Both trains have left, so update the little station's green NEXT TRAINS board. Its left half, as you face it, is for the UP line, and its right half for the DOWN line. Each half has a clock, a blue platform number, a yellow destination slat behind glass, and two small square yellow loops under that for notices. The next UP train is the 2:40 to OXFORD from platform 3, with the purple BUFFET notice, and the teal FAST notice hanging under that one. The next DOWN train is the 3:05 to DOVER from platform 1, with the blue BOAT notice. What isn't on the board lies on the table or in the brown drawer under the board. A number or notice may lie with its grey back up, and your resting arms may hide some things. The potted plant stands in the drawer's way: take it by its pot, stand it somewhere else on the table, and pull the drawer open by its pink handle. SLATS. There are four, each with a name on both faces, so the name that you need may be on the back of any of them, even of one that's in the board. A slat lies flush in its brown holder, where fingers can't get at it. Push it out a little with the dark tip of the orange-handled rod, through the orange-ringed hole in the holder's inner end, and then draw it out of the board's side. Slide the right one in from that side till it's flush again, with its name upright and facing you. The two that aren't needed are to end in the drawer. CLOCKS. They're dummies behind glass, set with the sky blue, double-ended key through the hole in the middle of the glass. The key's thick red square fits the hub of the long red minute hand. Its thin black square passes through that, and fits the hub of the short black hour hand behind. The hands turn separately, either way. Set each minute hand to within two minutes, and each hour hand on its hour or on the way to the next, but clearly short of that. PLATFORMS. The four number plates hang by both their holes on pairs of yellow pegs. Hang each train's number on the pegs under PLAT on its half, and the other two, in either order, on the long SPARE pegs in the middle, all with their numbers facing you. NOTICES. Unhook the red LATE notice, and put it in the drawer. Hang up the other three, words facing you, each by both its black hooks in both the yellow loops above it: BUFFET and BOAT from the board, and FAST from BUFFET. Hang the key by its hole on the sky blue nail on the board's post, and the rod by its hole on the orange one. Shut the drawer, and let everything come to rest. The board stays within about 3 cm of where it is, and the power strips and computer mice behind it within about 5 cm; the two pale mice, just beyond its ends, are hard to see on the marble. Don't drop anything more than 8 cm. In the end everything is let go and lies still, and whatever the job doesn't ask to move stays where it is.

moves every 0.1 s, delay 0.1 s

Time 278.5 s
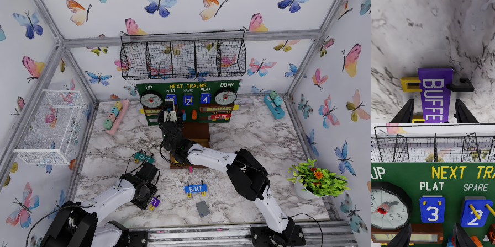C556 R481670392496500600600501504055 L455735312503600508551492585051

hold
hold
L500501501500499500470
L500501501500499500470
L501501502501500500484
L501500502501500500490
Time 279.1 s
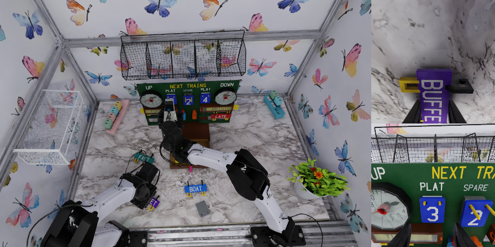C556 R481670392496500600600501504055 L454735311503600507551493586031

L501500502501500500490
L501500502501500500490
L501500502
L501500502
L501500502
L501500502
L501500502
L501500502
L501500502
L501500502
L501500502
L501500502
L501500502
L501500502
L501500502
R514499494 L501494502
R528500488 L501487502
R536500483 L501483502
R543487486 L501472508502499499490
R546476490504500505500 L500464512504498498490
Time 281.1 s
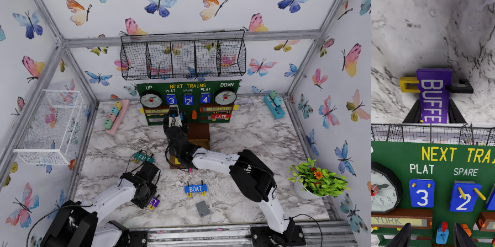C556 R488677389496504600600496504055 L455734312503600508551492585031

R544477492504500505500 L499462513504497498490
R543482497504500504505 L497471522508496498490
R541488501503499503505 L497480530510496498490
R539491503502498502500 L497486534512496497490
R539491509502498502500 L501485543516496496490
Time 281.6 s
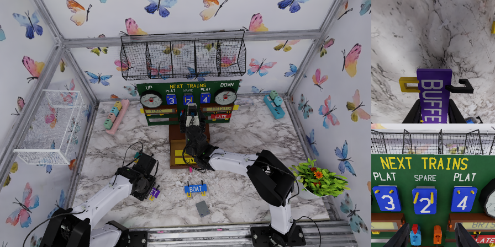C556 R505673389499502600600499501059 L455725320505598517547483587031

R539488512502497502500 L503484548519496495490
R534488512502497502500 L504483548519497495490
R522490506502497502500 L505482551521497494490
R507492499502496502500 L505481554522496494490
R499493495502496502500 L504482548520497495490
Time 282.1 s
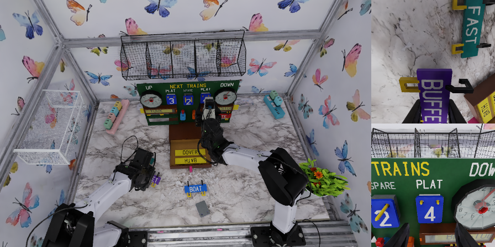C556 R520672396500501600600500500059 L455724334508593535539465585031

R498494493501497501500 L504481549521496495490
R499494493 L504480552523495494490
R500494493 L503482544520496495490
R500494494 L502482545522495494490
R500494497 L502481547524494494490
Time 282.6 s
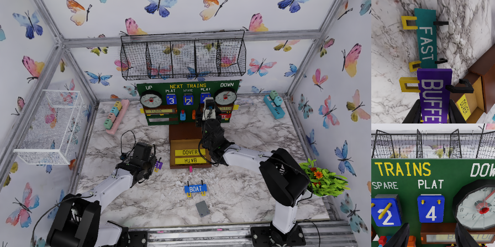C556 R519672395498501600600500502059 L457722350510583555533445577031

R500497499 L501483539520495495490
L501480542522494494490
L501476546525493493490
L502475551528492492490
L503474552530492491490
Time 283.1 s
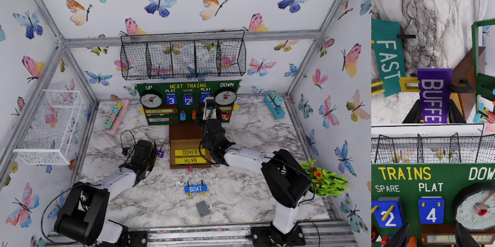C556 R519670394497500600600501503059 L457721363509569572525429566031

L504469551532492490490
L503465550533491490490
L503462548534491490490
L503460545534492490490
L503460535528494492490
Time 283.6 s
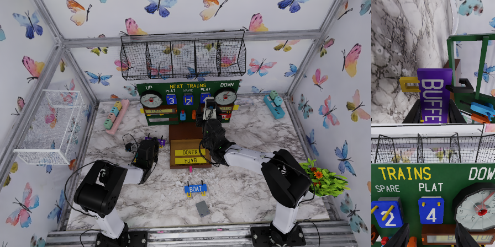C556 R519670394497500600600501503059 L458722378504547588514412546031

L504456533528495492490
L504454531527495492490
L504460529525495492490
L504467522521497494490
L504468518519497494490
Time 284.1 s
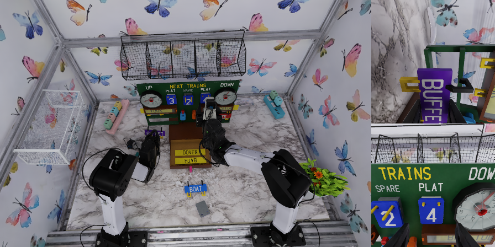C556 R519670394497500600600501503059 L458718387499526597507404526031

L504468517519497495490
L504469517518497495490
L504472516518498495490
L503473515518498495490
L503475511515499496490
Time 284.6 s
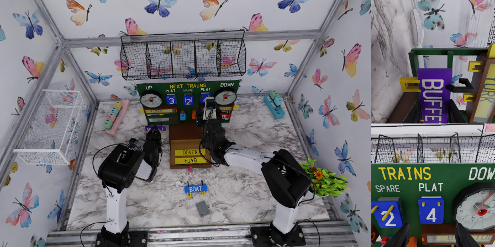C556 R519670394497500600600501503059 L458715392496512599502401512031

L503476508512500497490
L503476506509500498490
L503478505508501499490
L504481505507501499490
L504481505506501499490
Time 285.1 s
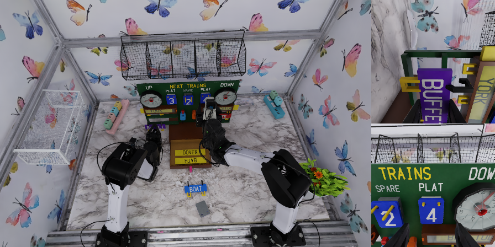C556 R519670394497500600600501503059 L458713393494506600500400506031

L503484504505501500490
L502489502503501500490
L502492501
L501494501
L501494501
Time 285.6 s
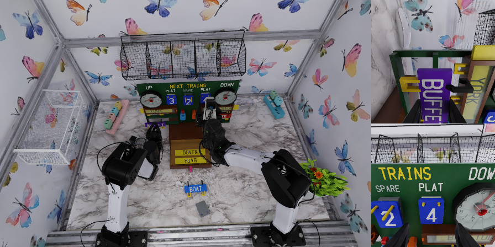C556 R519670394497500600600501503059 L458710394494502600499400502031

L500495500
L500496500
L500496500
L500497500
hold
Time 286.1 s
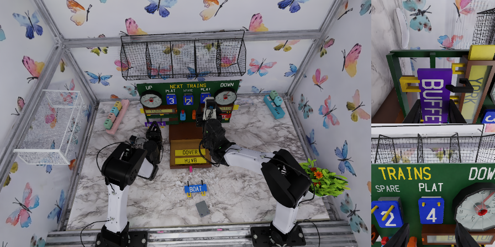C556 R519670394497500600600501503059 L458709394494501600500400501031

hold
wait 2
L500501504
L500500507
L500500509
L501503510
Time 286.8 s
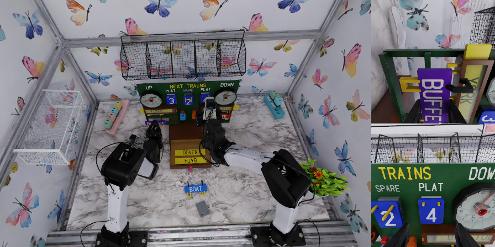C556 R519670394497500600600501503059 L459707395495499600499400499031

L499507508497500502490
L498510507496500502490
L497512506496499502490
L496512505496499502490
L497512504496499502490
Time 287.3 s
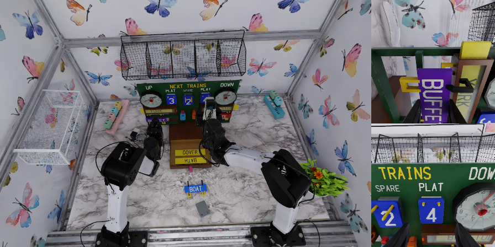C556 R519670394497500600600501503059 L460705398496498600499400498031

L496514504496499502490
L496514504496499501490
L496513504496499501490
L496514503496499501490
L496515502496499502490
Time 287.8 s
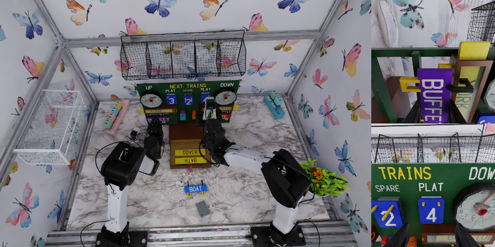C556 R519670394497500600600501503059 L460705399495498600499400498031

L496515502496499501490
L496515502496499501490
L497514502496499501490
L498514501497500501490
L499512500497500501490
L499507500
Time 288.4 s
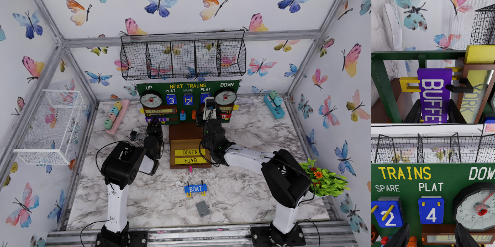C556 R519670394497500600600501503059 L459707399495500600500400500031

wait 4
L500499501
L500499502
L500499502
L500499503
L500501503
